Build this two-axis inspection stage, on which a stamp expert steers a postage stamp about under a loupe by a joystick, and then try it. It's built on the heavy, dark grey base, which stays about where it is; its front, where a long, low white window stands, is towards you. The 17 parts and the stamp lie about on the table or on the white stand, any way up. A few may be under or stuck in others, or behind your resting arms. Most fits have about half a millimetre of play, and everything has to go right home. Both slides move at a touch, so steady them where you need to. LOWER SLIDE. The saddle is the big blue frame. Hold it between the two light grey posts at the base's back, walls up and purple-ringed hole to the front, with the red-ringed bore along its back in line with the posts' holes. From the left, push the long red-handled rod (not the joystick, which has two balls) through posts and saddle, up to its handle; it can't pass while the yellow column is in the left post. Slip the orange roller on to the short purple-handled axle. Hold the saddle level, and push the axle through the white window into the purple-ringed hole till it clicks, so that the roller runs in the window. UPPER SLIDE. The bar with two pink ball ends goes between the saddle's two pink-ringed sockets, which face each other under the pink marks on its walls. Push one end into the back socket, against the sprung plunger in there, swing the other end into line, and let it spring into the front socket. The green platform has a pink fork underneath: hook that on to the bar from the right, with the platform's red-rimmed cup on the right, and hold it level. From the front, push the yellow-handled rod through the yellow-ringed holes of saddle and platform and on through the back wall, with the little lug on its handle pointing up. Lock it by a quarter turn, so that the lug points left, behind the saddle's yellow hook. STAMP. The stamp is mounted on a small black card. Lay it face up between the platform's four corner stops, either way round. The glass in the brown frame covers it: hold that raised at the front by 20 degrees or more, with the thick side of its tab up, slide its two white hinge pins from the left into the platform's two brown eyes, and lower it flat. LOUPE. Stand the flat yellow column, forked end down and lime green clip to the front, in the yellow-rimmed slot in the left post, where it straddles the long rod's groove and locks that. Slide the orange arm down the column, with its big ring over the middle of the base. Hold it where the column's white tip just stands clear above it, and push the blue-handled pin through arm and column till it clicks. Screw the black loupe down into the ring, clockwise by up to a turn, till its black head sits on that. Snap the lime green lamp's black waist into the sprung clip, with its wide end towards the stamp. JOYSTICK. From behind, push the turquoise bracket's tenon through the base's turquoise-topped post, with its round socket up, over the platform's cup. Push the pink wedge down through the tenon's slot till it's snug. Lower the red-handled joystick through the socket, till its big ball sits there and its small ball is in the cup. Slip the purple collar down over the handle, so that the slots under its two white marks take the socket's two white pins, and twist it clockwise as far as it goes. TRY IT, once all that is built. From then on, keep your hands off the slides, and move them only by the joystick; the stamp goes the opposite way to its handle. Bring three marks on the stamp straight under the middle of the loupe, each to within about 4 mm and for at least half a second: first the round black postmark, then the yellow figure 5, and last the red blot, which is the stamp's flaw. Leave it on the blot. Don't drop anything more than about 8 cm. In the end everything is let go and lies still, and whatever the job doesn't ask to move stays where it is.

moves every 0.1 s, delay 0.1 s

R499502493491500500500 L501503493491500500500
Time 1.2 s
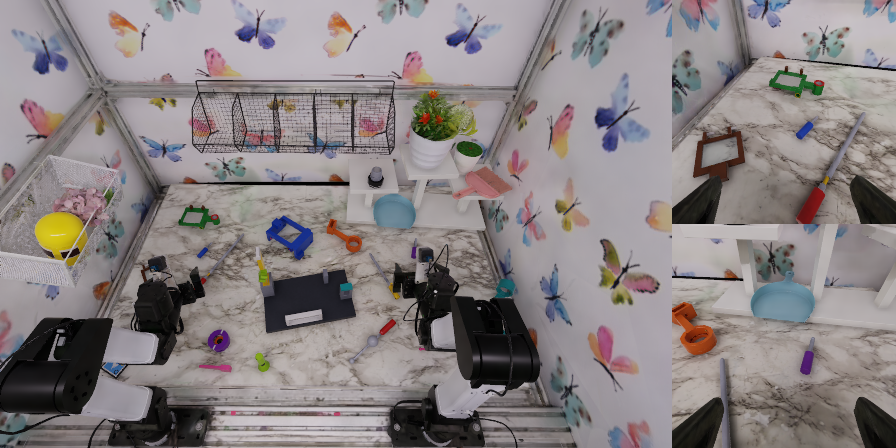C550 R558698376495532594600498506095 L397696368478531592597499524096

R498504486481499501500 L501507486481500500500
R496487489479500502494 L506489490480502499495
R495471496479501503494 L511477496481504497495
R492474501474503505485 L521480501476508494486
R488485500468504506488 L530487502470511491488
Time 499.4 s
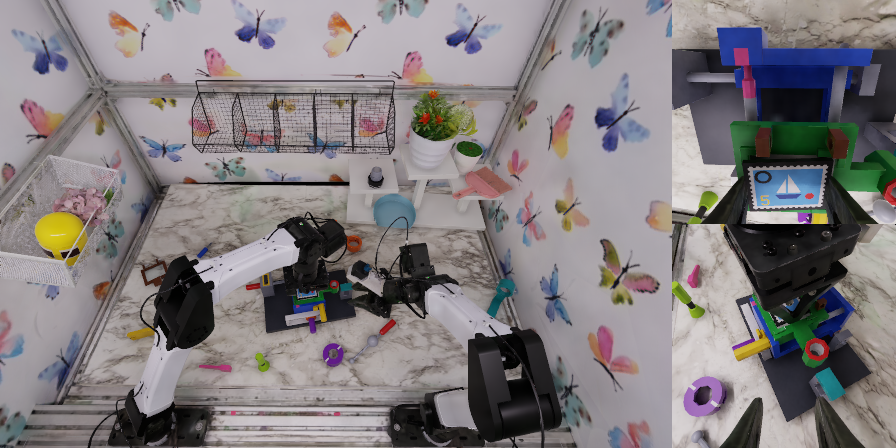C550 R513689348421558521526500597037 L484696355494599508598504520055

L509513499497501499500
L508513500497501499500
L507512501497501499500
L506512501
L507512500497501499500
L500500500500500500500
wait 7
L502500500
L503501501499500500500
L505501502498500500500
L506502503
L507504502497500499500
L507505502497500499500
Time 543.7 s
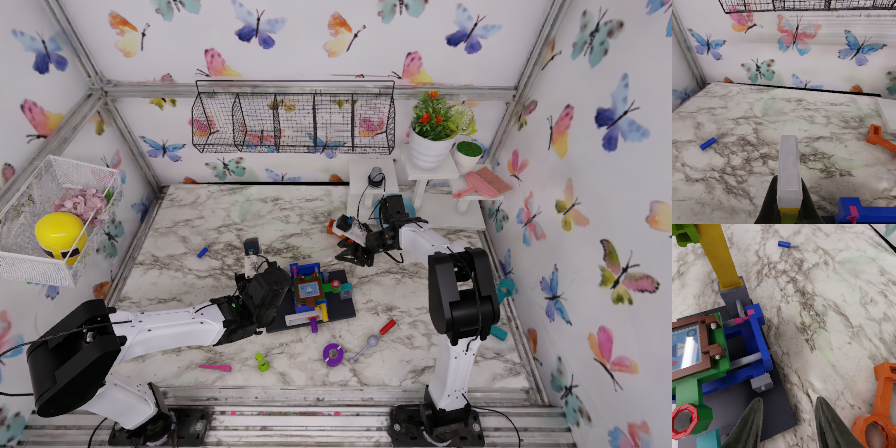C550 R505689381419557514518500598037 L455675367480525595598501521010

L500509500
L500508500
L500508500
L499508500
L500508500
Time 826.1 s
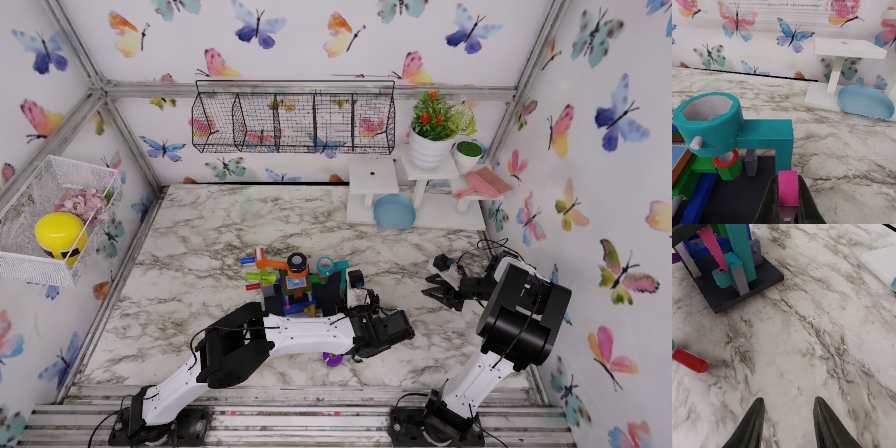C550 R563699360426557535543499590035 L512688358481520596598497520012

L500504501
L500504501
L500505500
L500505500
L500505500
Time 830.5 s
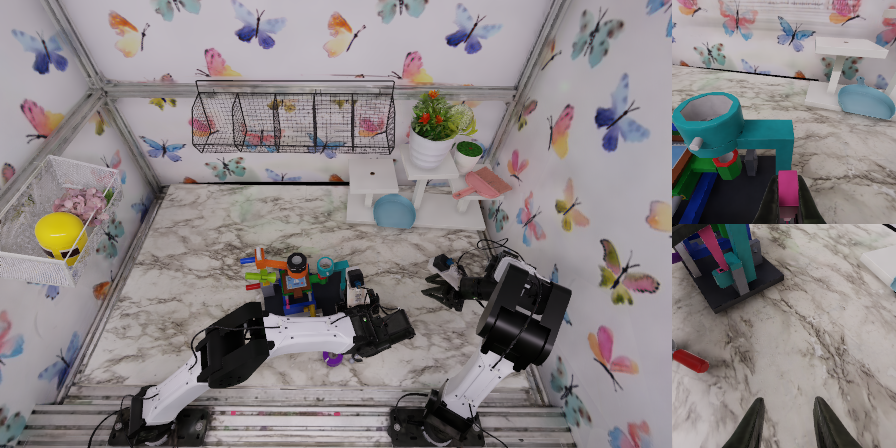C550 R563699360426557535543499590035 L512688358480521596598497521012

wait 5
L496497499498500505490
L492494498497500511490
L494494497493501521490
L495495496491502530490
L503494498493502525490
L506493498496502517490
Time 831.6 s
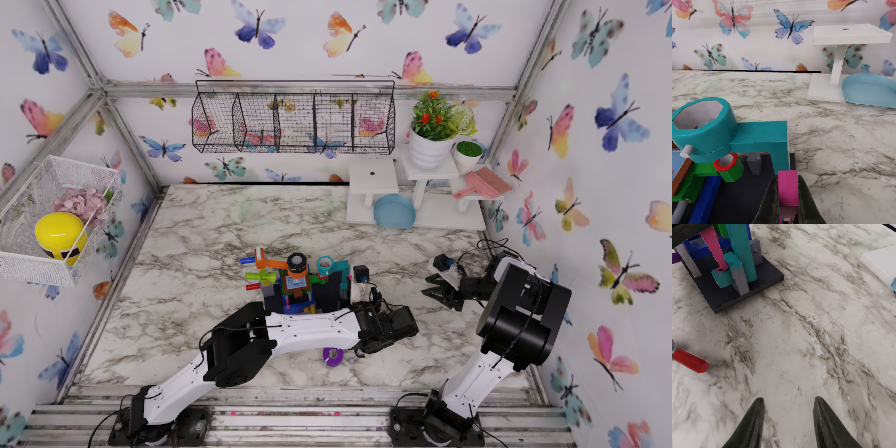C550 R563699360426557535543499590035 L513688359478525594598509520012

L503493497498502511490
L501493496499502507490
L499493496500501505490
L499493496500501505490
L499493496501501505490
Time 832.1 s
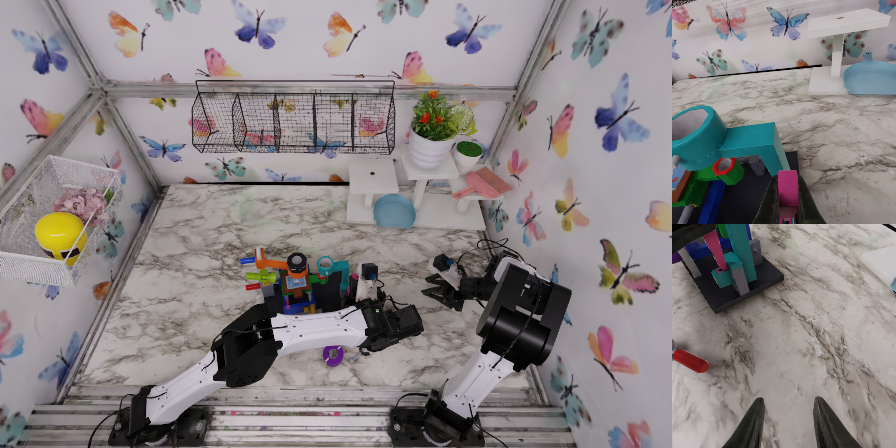C550 R563699360426557535543499590035 L514689359477527593597518518012

L500489497503501504490
L500489497503501503490
L499489498503501503490
L499489499503500503490
L498489500503500503490
L497489500503500502490
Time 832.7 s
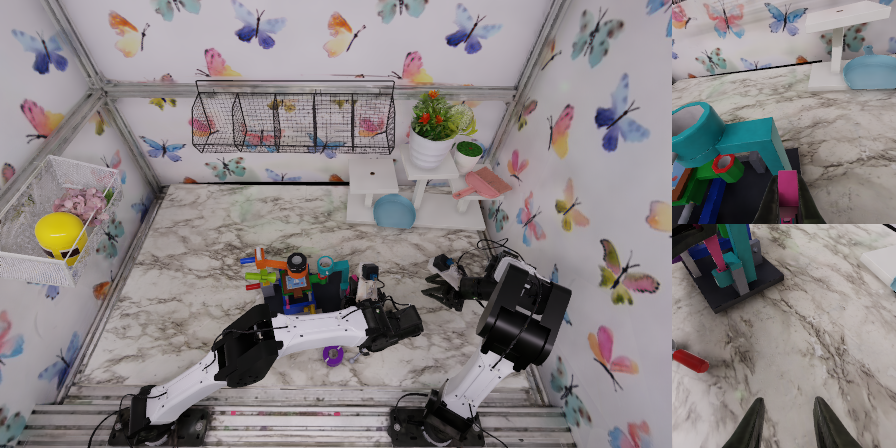C550 R563699360426557535543499590035 L514690359477528593596520518012

L497490500503500502490
L497490500503500502490
L497491500503500502490
L497491500
L497491500
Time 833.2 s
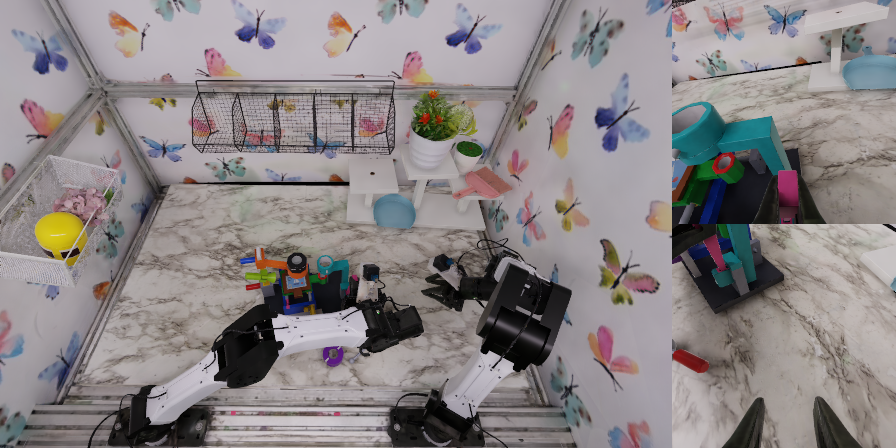C550 R563699360426557535543499590035 L515690359477527594596521517012

L497491500
L497491500
L498491500
L496492498503500495490
L494492496505500489490
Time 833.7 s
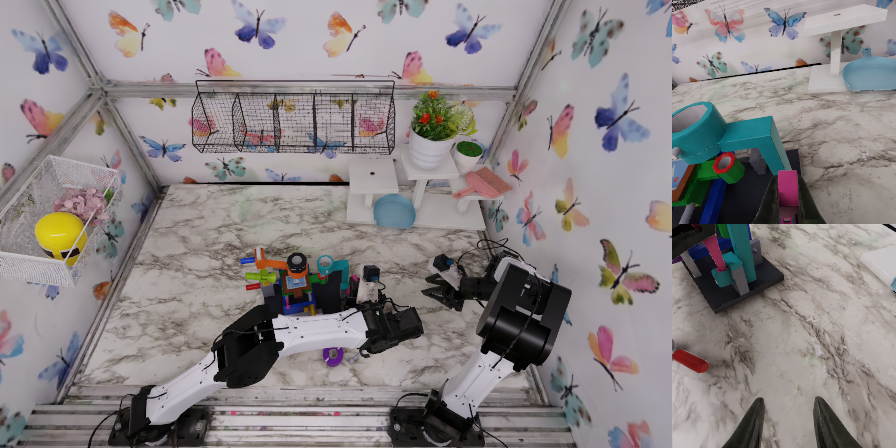C550 R563699360426557535543499590035 L515690359477525594596521518012

L492493497505499486490
L491495499505499485490
L493500501503499488490
L502506504502500484490
L510506506502500482490
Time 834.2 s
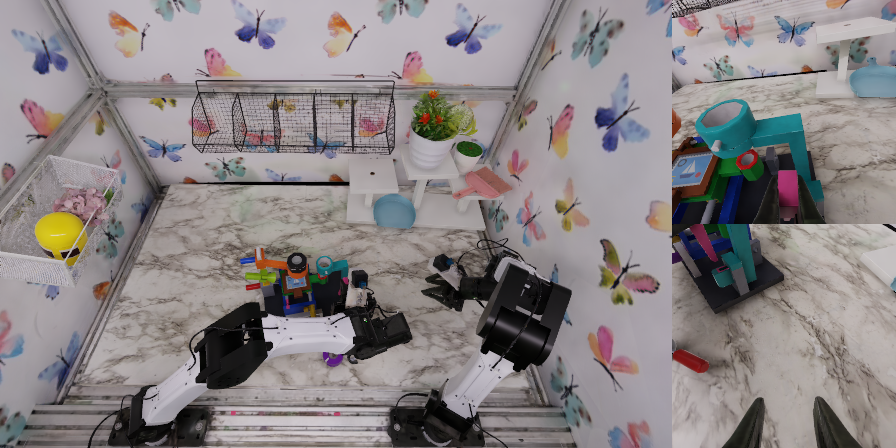C550 R563699360426557535543499590035 L509688356478521595597517518011

L512506507501500482490
L513505507501500483490
L512507507501500484490
L511510506500500485490
L510513506500500486490
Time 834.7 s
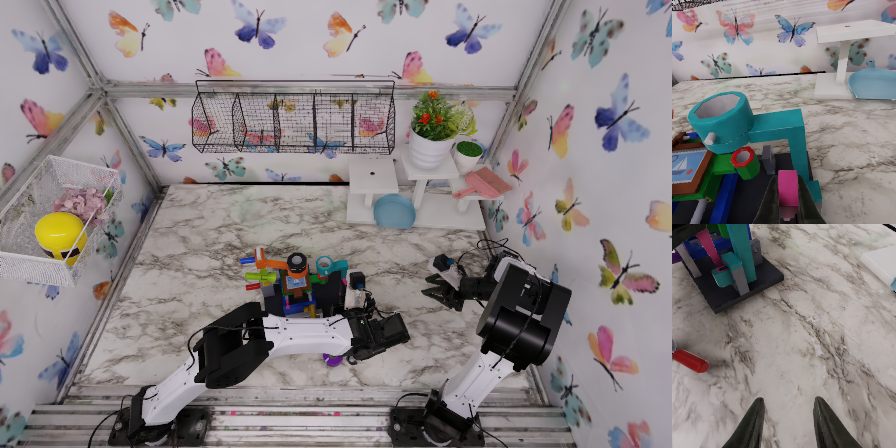C550 R563699360426557535543499590035 L509690357479521596597513519012

L511512506500500486490
L511514505499500487490
L511516505499500487490
L510516505499500487490
L510516505499500487490
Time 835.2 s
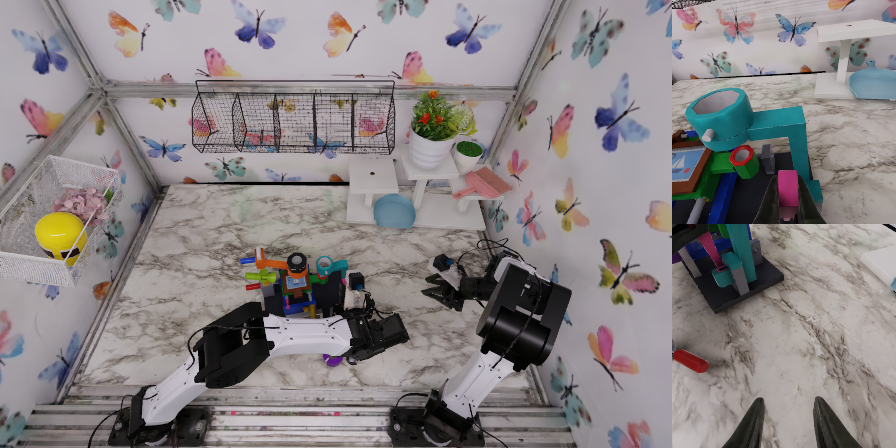C550 R563699360426557535543499590035 L508691357479520596597512519012

L510516505499500488490
L510515505499500488490
L510515505499500488490
L510515504498500489490
L510515504499500490490
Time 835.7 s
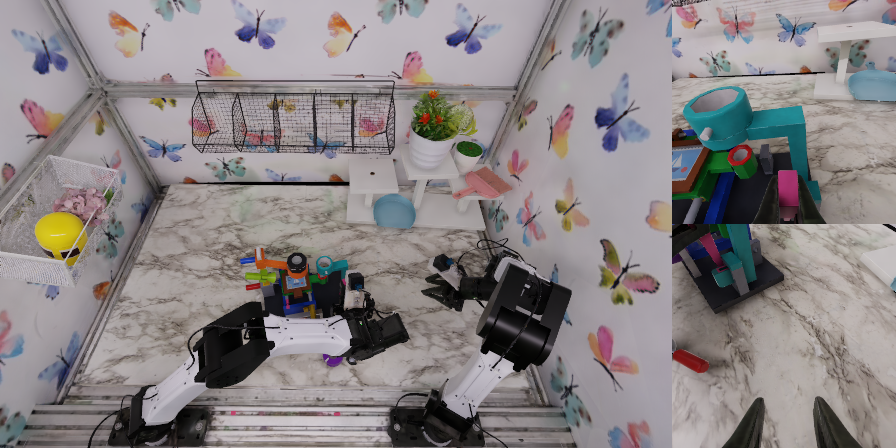C550 R563699360426557535543499590035 L509691357479520596598511519012

L509512504499501491490
L507504503499501494490
L505498502500501495490
L505498502500501495490
L505498502500501495490
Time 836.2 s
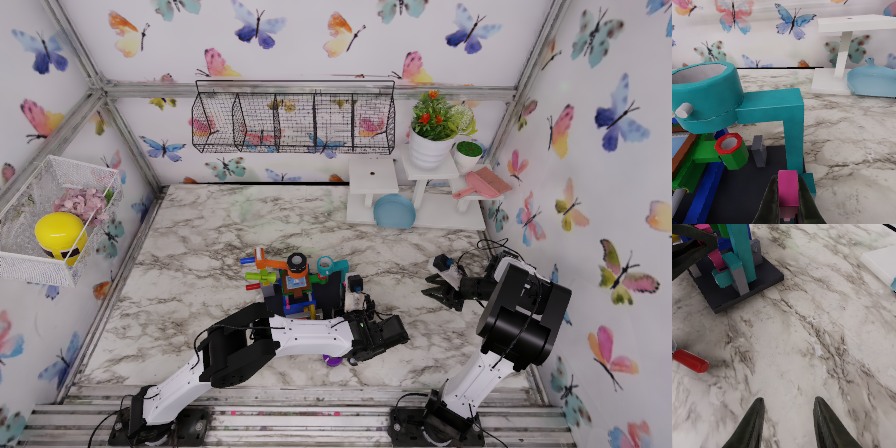C550 R563699360426557535543499590035 L510696358480522595598507519012

L502493498500500494490
L499489495500500494490
L496484494500500496490
L494479493499500500490
L495473493499501502490
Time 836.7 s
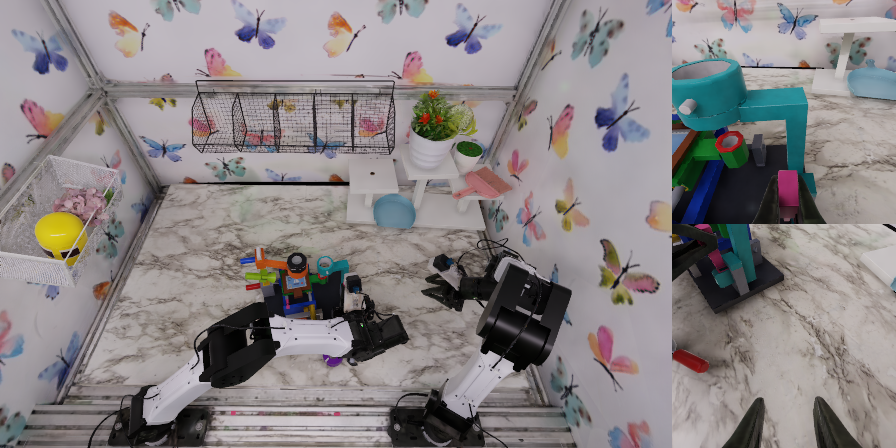C550 R563699360426557535543499590035 L509696358480522595598504520012

L496466494499501504490
L502458496500501501490
L507453497501501498490
L508459497501501500490
L507468497500501503490
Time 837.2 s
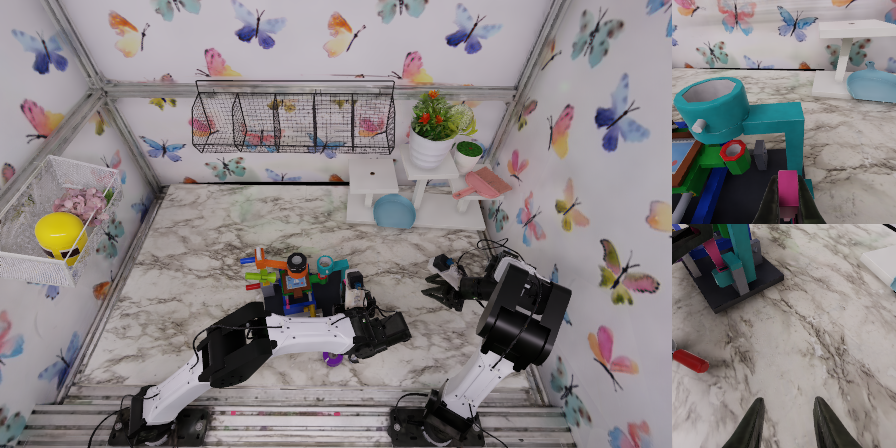C550 R563699360426557535543499590035 L510692358479523595598506520012

L508475497500501505490
L509482498500501506490
L508492497499501509490
L504502496498501514490
L501504495498501513490
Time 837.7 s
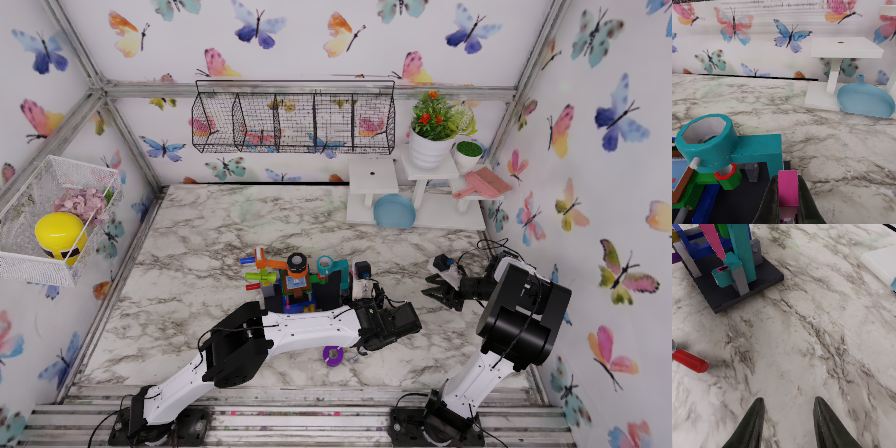C550 R563699360426557535543499590035 L514684359479523595598505520012

L498500494499501511490
L497495494499501509490
L498495494500501507490
L498495495500501506490
L498496495500501506490
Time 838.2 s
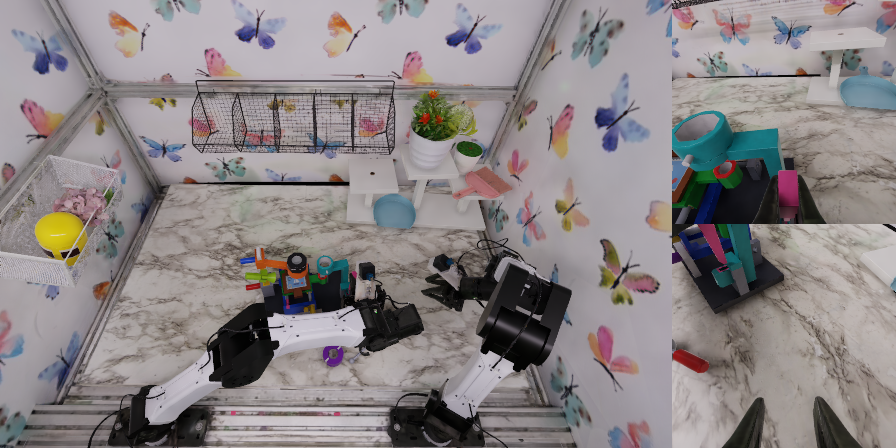C550 R563699360426557535543499590035 L514686359478523595597510520012

L498496496500501506490
L498496497501501504490
L499495498501501503490
L500495498
L500496498
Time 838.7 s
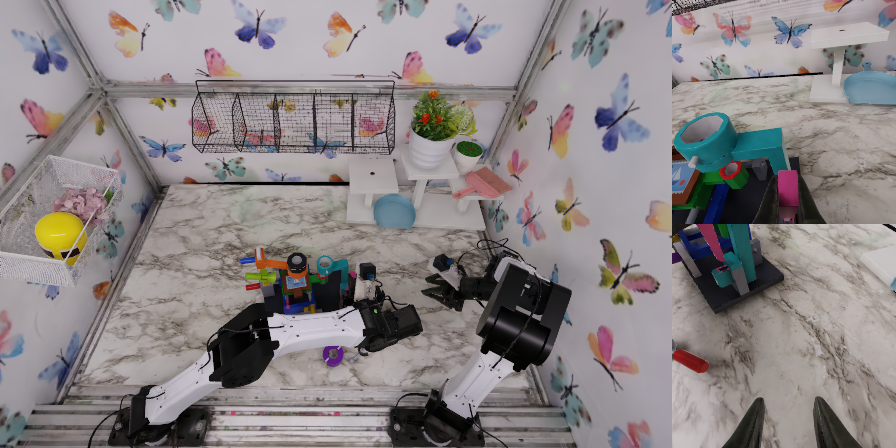C550 R563699360426557535543499590035 L514686359477523595597515520012

L500496499
L501496499
L501495499
L501494500
L500494500
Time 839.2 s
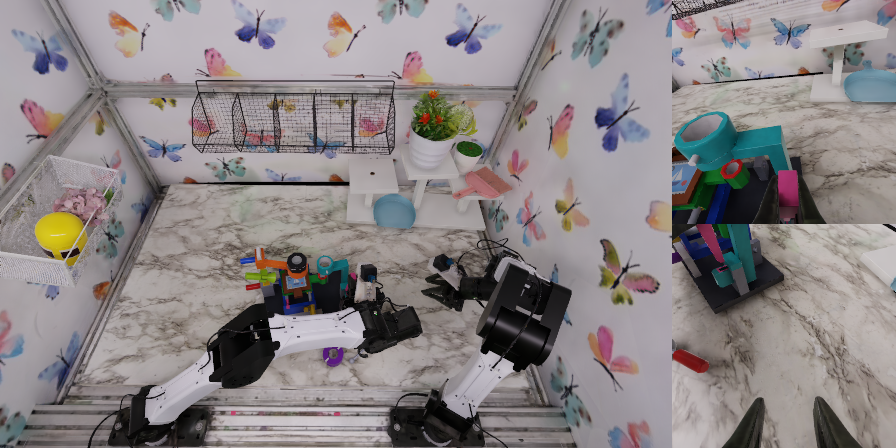C550 R563699360426557535543499590035 L514686359477522595597517519012

L500494500
L500495500
L500495500
L500495500
L500497500
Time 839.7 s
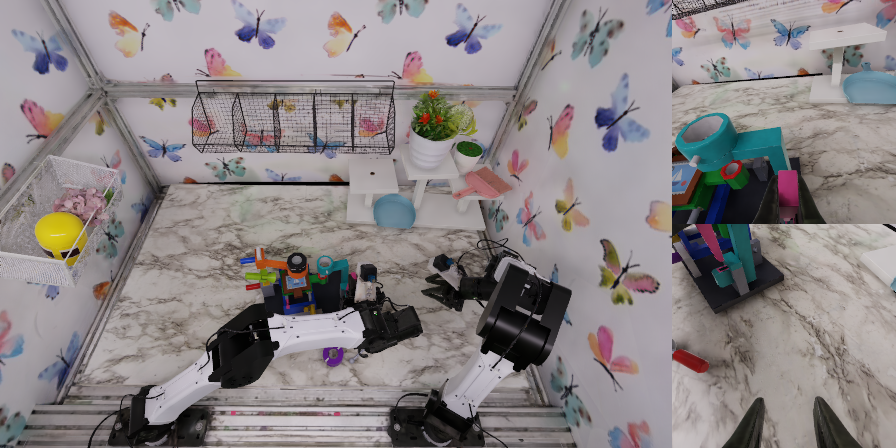C550 R563699360426557535543499590035 L514686359477522595597516519012

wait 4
L499503501
L499505501498500500490
L498508502
L498510502497499499490
L498511502497499499490
L498511502497499499490
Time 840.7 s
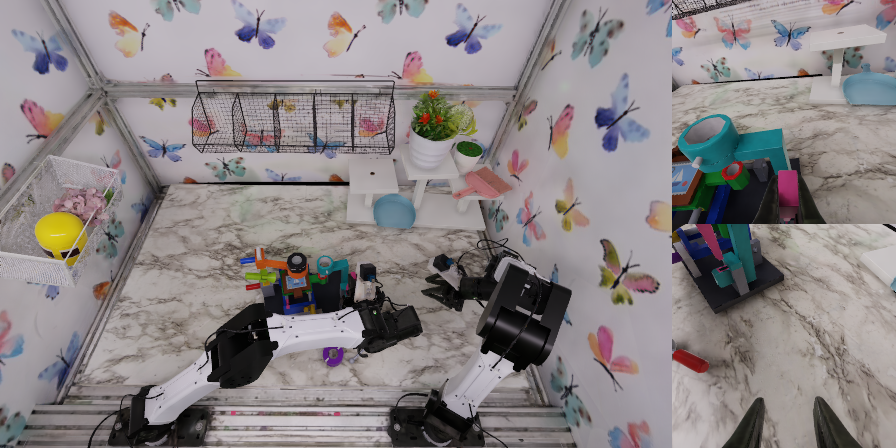C550 R563699360426557535543499590035 L513685359477522595597516520012

L500512502497500499490
L500513502497500500490
L501514502497500500490
L501514502497500500490
L502515503497500500490
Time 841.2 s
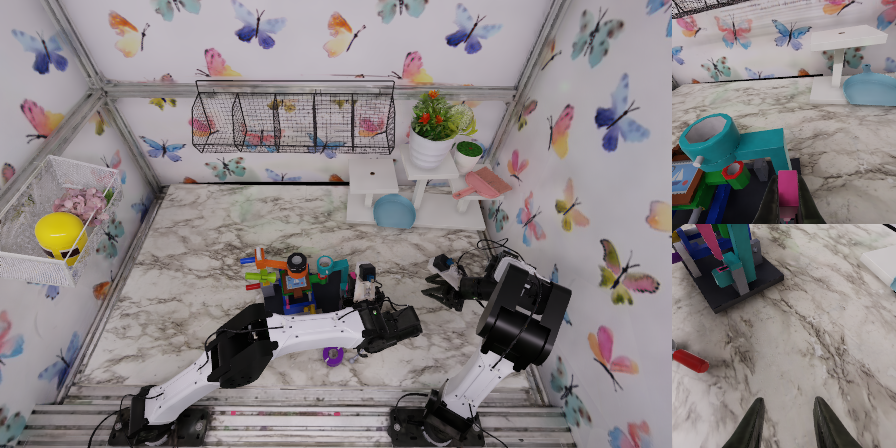C550 R563699360426557535543499590035 L513685359477522595597515520012

L503516503497500500490
L502517503497500500490
L502518502497500500490
L502518502497500500490
L502518502497500501490
L502518502497500501490
L502518502497500501490
L502518502497500501490
L502516502497500501490
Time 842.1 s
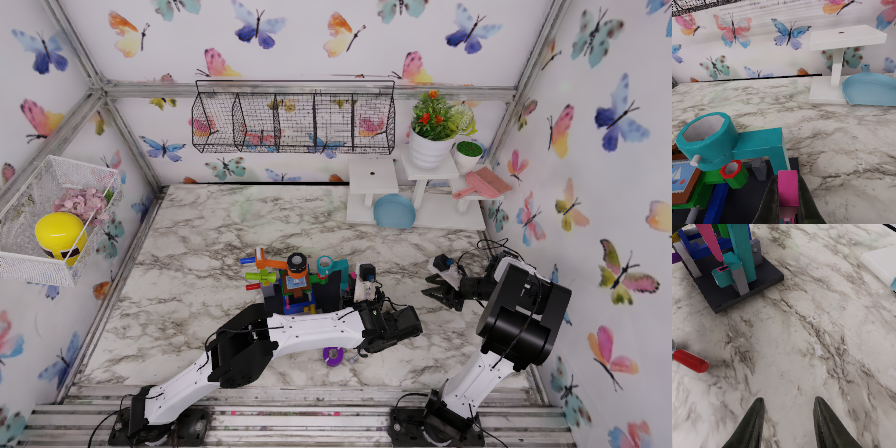C550 R563699360426557535543499590035 L514686359478522595597514520012

L501513501
L501506500
hold
hold
hold
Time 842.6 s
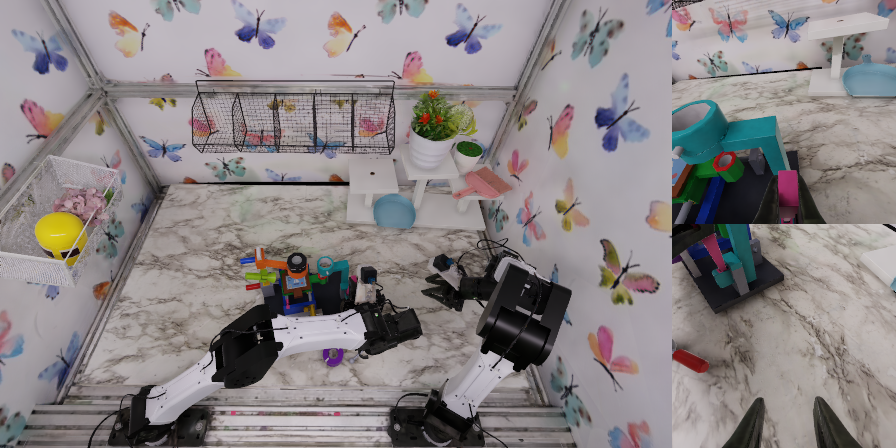C550 R563699360426557535543499590035 L514689359477524594597516519012

L499501500500500497490
L498502500501500496490
L497503500501500495490
L496503500501500494490
L496504499499500493490
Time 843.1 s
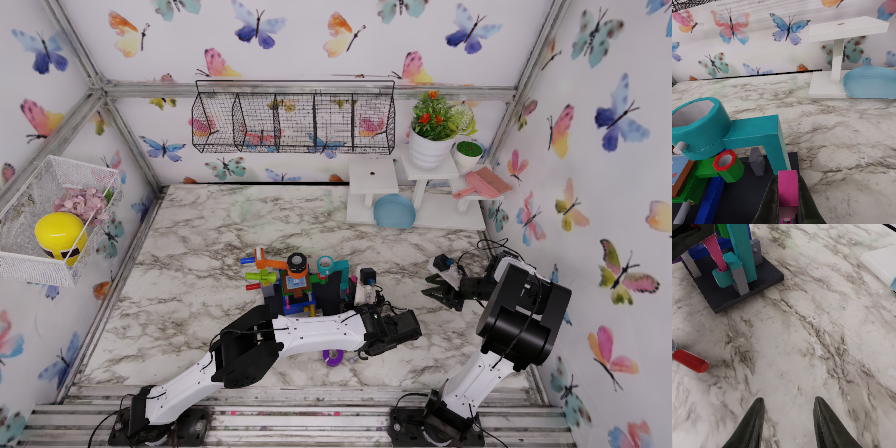C550 R563699360426557535543499590035 L514690358477522595597515520012

L496504500499500492490
L495505500499501492490
L495506499499501491490
L495506500498501491490
L496505500498501492490
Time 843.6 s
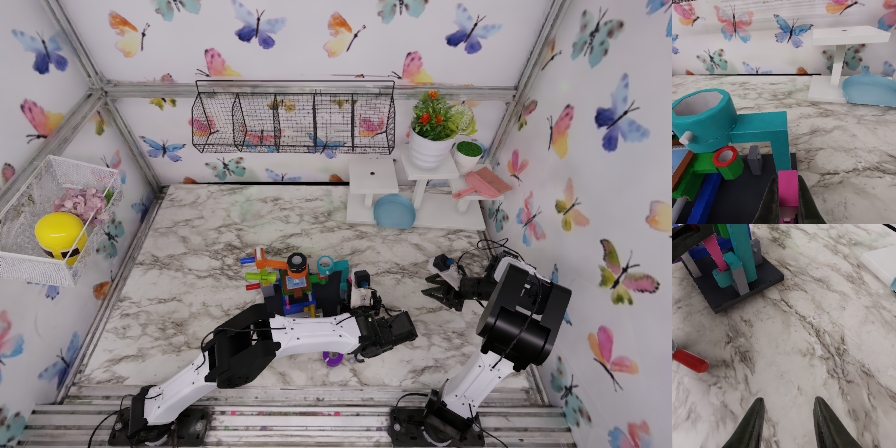C550 R563699360426557535543499590035 L513691358479521596598507520012

L496505500497501494490
L496505501497501494490
L497505501498501495490
L497504501498501496490
L498502501499501497490
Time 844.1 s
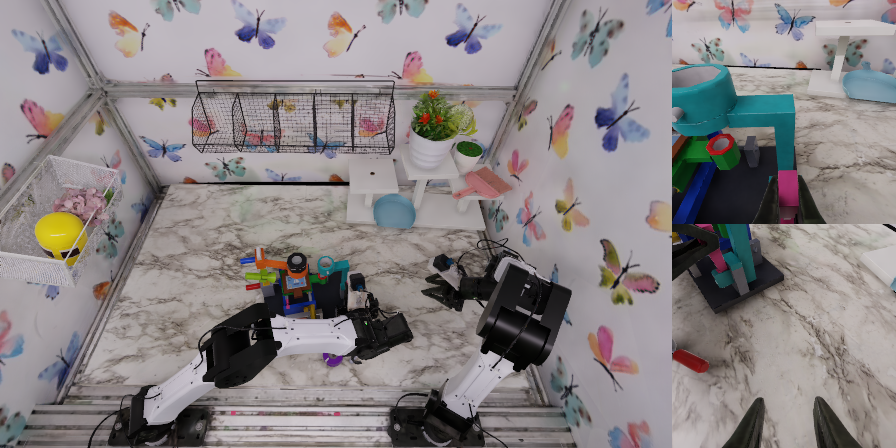C550 R563699360426557535543499590035 L512695358480523595598502520012

L498501501
L498499500
L499500500
L498502500
L498503500
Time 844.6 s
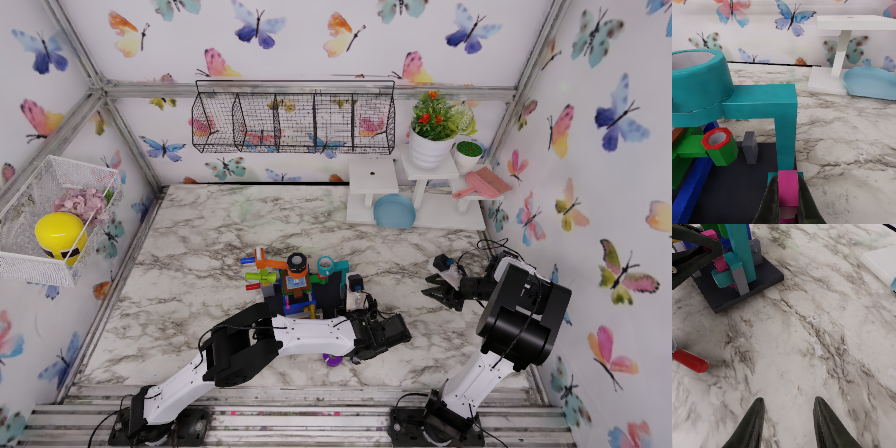C550 R563699360426557535543499590035 L512697359481524595598501520012

L498502500
L498502500
L498502500
L498502500
L498502500
L498502500
L498502500
L498502500
L498506500
L498510500497500499490
L498514499496501499490
L498517498495501500490
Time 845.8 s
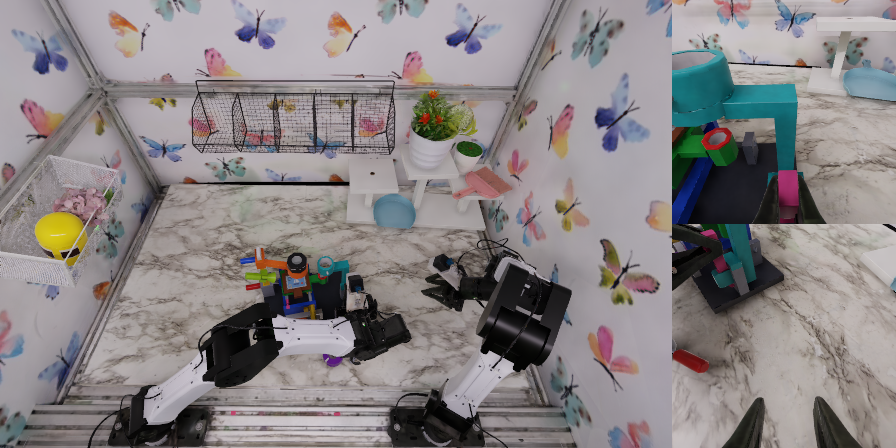C550 R563699360426557535543499590035 L511697359481523595598501520012

L498521497493502501490
L497525497492502501490
L497528496491502502490
L496531496490502503490
L496535495489503504490
L496539495488503504490
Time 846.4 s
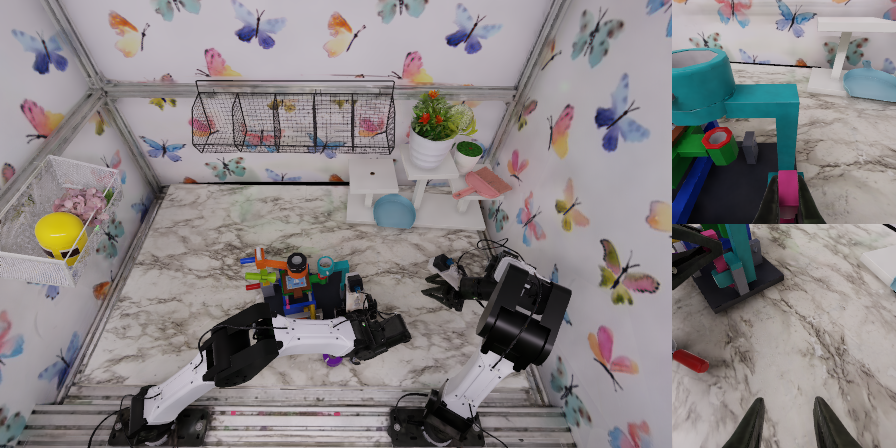C550 R563699360426557535543499590035 L511697359481523595598500520012

L496538495488503504490
L496537494488503505490
L496537494489503505490
L496537494489503505490
L497532495490503504490
L497529496491503503490
L497525496493502503490
L497521497494502503490
L498517497495502502490
L498513498496501502490
L498510499498501501490
L499506499499501500490
L499507499
L499507499
L499507499
L499507499
L499507499
L499507499
L499507499
L499507499
L500504499499500500490
L500500499
L500500499500500500514
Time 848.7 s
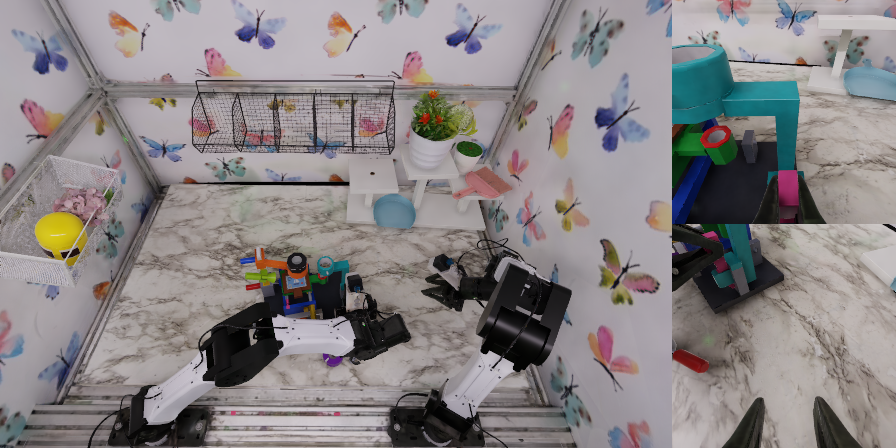C550 R563699360426557535543499590035 L511698359481524595598500520012

L500500500500500500514
L500500500500500500512
hold
hold
hold
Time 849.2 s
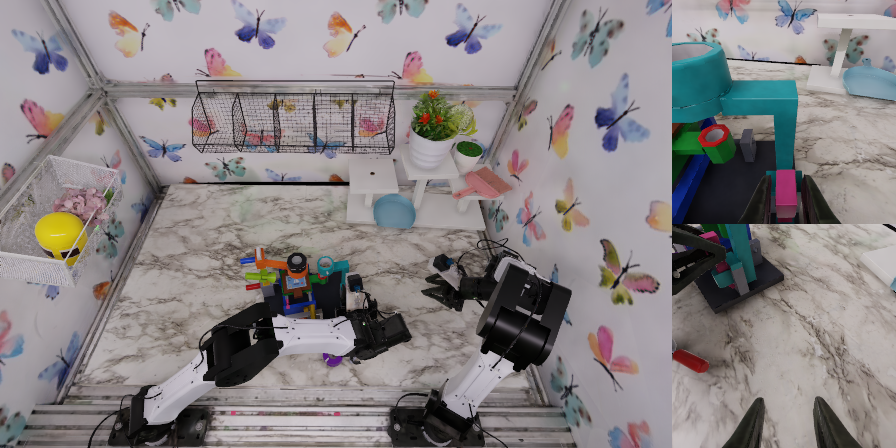C550 R563699360426557535543499590035 L512698359481525595598499520024

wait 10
L496499488500499502500
L494497477499498503500
L499492475497501502500
L508487473496504500500
L501475478493509498500
L494462483491512494500
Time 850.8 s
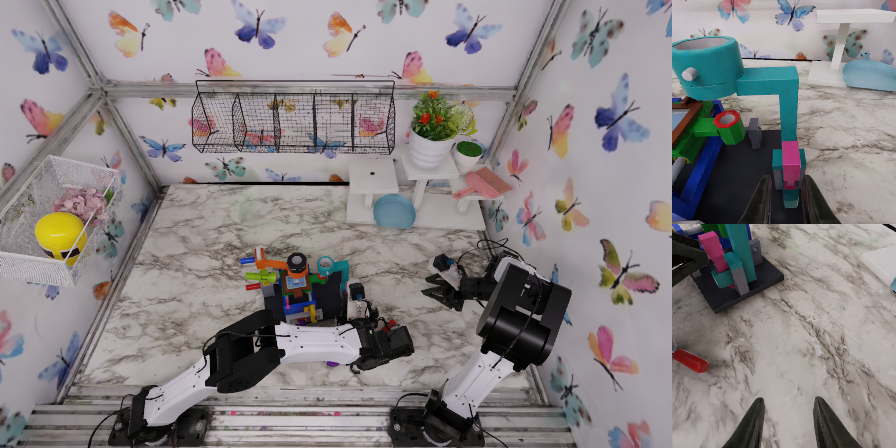C550 R563699360426557535543499590035 L512698353481525595598502519024

L475445482490517493500
L470430479491521489500
R496505496483507502500 L459436476494525489500
R493509491466514504500 L455448474496527491500
R489510487455519505500 L451469473499527493500
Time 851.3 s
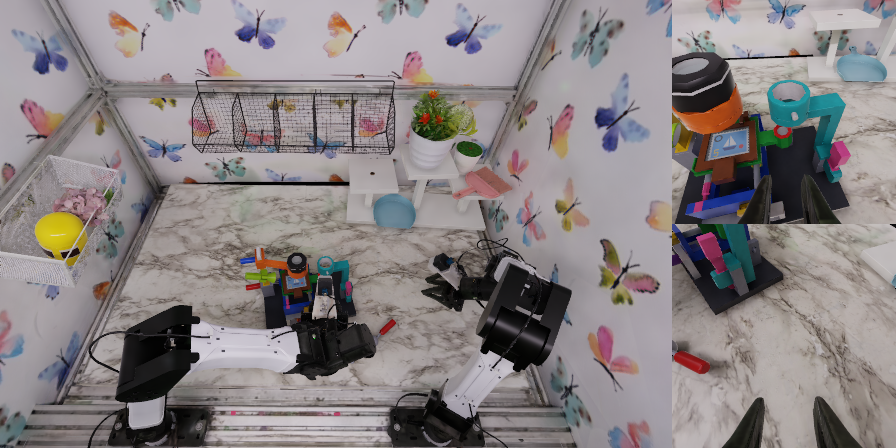C550 R562699359426559534545505589035 L493682344499536593600504499024

R486508487451522504500 L451481473502526494500
R487507487451524502500 L457493478502519495500
R487507486452525500500 L464498483502512495500
R489505487453526497500 L485496491501508495500
R490504487454527495500 L498495495501506495500
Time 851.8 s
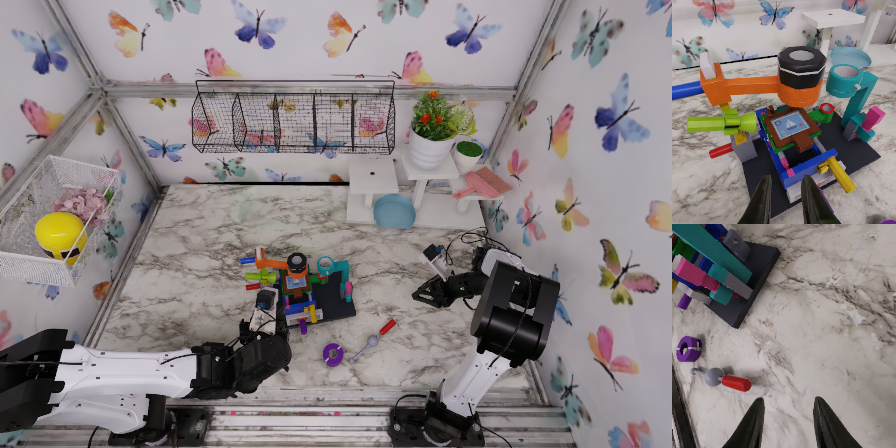C550 R557702356429568518561546565035 L470680335518536592598504479024

R491503488456528493500 L507493498500505495500
R492502487457529491500 L507493498500504494500
R493502486458530488505 L506494498499503494500
R494500487459530486505 L506494498499503494500
R495499487461531484500 L504494498499503495500
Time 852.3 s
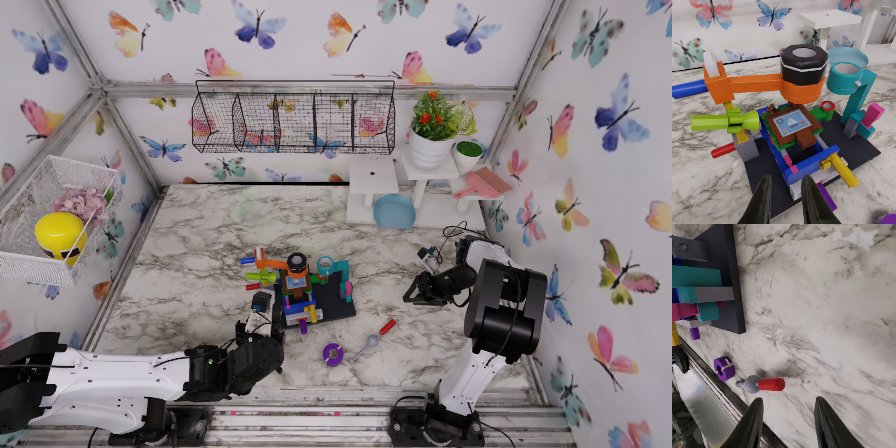C550 R552703352436577500576563513036 L468680335520535592597504477024

R496498487463532482500 L503495499500502496500
R496499486464533480500 L501497499
R497498486465534478500
R498496486468534476500
R500495487470535474500
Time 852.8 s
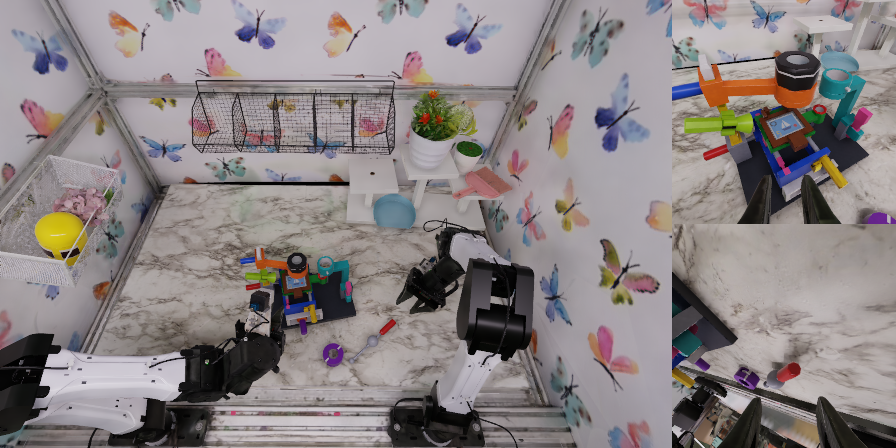C550 R547703347450585483581538455039 L469679334524534591597500474024

R499495491475534475500
R498495495479533475500
R495503495487521482500
R492511494493510490500
R496511495497504494500
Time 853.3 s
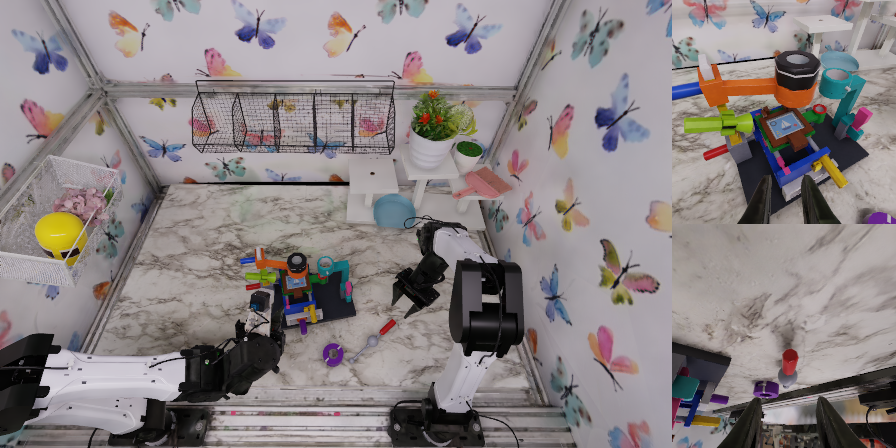C550 R544702344463589473565504425039 L469679334524534591597500474024

R499509496499502496500
R502505500501501496500
R502503501501500497500
R502503500501500497500
R502502500500500497500
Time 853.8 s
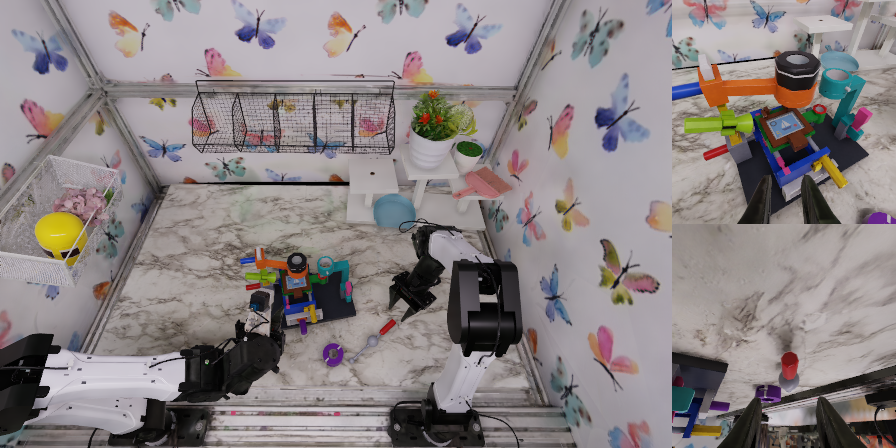C550 R543704343464589473563502423039 L469679334524534591597500474024

R502502499
R502501500
hold
hold
hold
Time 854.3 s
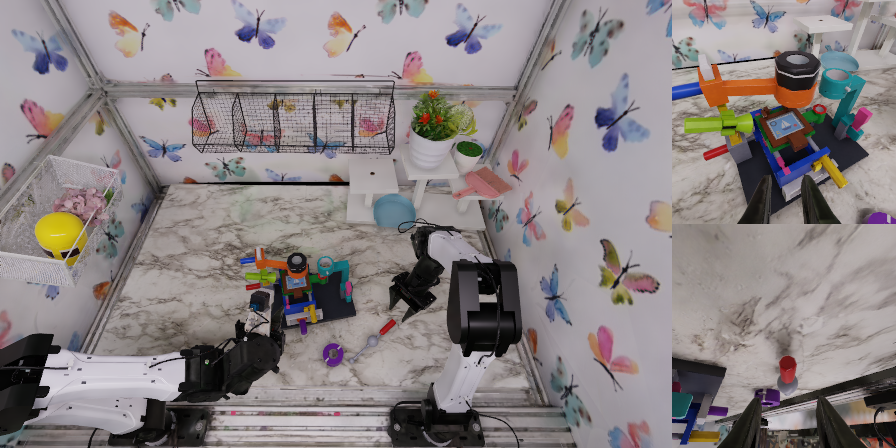C550 R543705343466590473563500423039 L469679334524534591597500474024

hold
R496507502504499499500
R492514504507499498500
R491514497504499498500
R493508493502499499500
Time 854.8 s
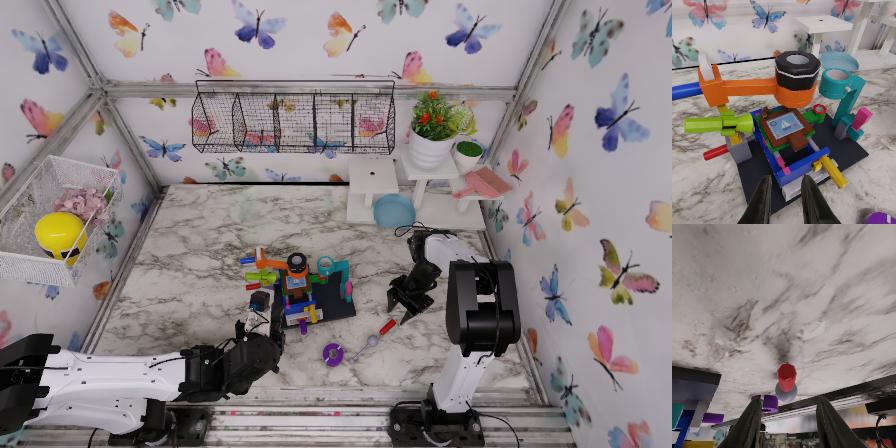C550 R542708342468591472565499424039 L469679334524534591597500474024

R495508500505500499500
R495510506507500500500
R494512511508501500500
R496508512507501501500
R497506507504501501500
